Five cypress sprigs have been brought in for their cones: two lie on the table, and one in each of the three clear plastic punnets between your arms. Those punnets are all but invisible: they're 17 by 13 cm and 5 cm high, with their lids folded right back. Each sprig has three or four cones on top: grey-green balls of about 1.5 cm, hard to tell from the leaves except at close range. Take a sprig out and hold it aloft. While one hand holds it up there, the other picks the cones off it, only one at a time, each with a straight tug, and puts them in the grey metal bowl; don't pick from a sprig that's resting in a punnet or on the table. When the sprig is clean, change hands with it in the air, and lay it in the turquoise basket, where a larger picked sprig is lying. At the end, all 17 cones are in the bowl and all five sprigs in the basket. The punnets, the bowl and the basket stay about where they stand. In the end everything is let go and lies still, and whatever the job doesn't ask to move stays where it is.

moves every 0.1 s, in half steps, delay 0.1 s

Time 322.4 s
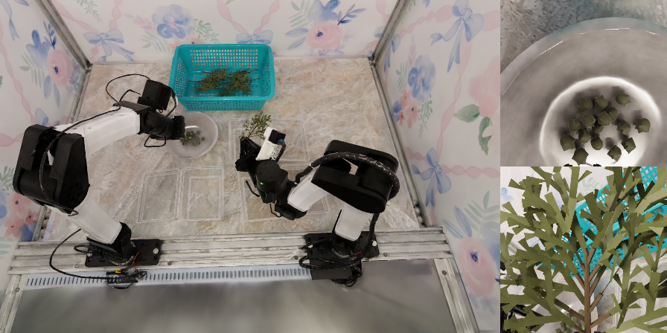C562 R496676365462508592573564524007 L446696383518590540598483493013

L513512510504506501490
L512508507504506501490
L513510505503506500490
L512512504503506500490
L513510503
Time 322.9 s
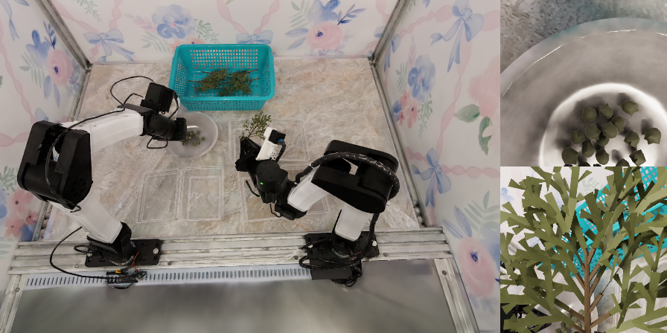C562 R496676365462507592573564524007 L446699384517589541598485491013

L512504501
L512498501
L512496501
L512496501
L512498501
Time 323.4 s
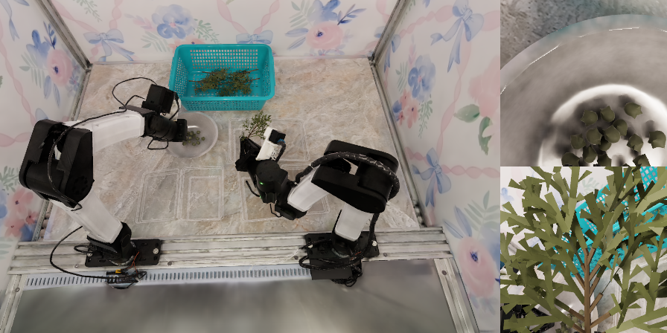C562 R496676365462507592573564525007 L446700384517589542598486490013

L510498500
L507498501
L506498499
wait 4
L502498501500500500514
L500498500500500500512
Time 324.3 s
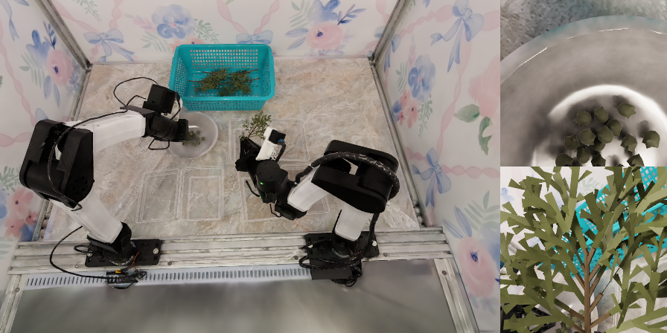C562 R496676365462507592573564525007 L447700384518589542598485489014

L500500500500500500510
hold
hold
hold
L498480499501506498500
L498462496502510497500
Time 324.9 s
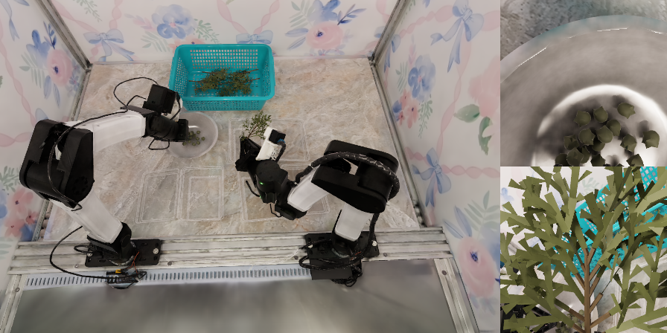C562 R496676365462507592573564525007 L447700384518589542598485488025

L496420492505524497500
L496374489509536495500
L499338489515544491508
L503332480515550491508
L525356459509554492510
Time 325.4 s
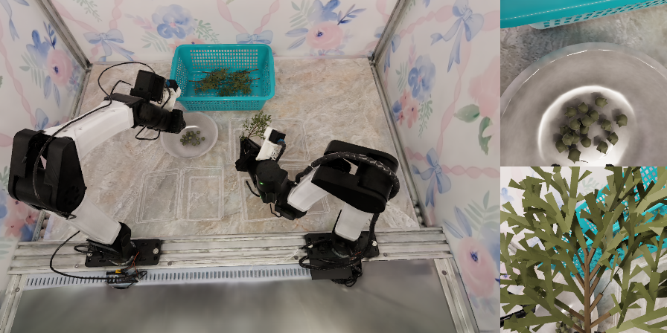C562 R496676365462507592573564525007 L448684385528586543594483472030

L542382444504558495505
L567404433502558494508
L585410430502558494506
L594426432505552494509
L588436439505544494506
